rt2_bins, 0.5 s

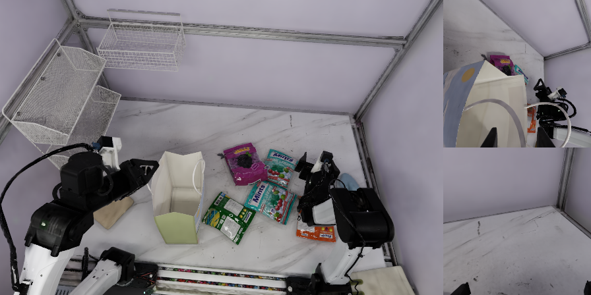R 423 -321 110, 95 -27 -14, -27 -96 -1, 93. L 209 202 348, 73 -49 -48, 7 -64 77, 30. Camera -100 6 942, 55 3 -84, 8 -100 2

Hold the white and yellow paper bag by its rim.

0 128 128 128 128 128 128 0 128 128 128 128 128 128 202
